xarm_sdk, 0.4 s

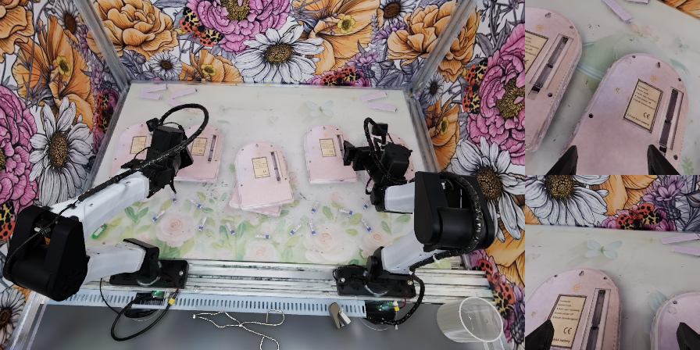R 388 -288 115, 94 19 -30, 18 -98 -5, 93. L 323 268 124, 73 15 -67, 36 -91 18, 53. Camera -167 -12 842, 51 2 -86, 4 -100 0
right.set_servo_cartesian([388.3, -288.4, 115.2, -170.7, -72.5, 1.5])
right.set_gripper_position(850)
left.set_servo_cartesian([323.5, 268.1, 123.9, 164.6, -46.3, 32.8])
left.set_gripper_position(486)

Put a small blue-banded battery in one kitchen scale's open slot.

left.set_servo_cartesian([271.2, 248.7, 102.3, 169.0, -33.4, 40.5])
left.set_gripper_position(356)
